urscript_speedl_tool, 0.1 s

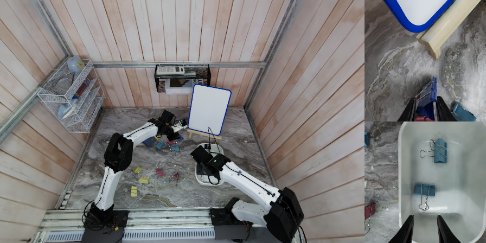R 123 788 325, 3 92 38, 100 -1 -6, 36. L -26 843 566, 52 82 24, 40 2 -91, 26. Camera 895, 0 78 63, 100 0 0

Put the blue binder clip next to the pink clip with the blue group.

speedl(in_tool([0.000, 0.000, 0.000, 0.00, 0.00, 0.00]), a=5) # right
rq_move(155) # right
speedl(in_tool([0.009, 0.018, -0.186, -0.02, -0.01, 0.00]), a=5) # left
rq_move(255) # left
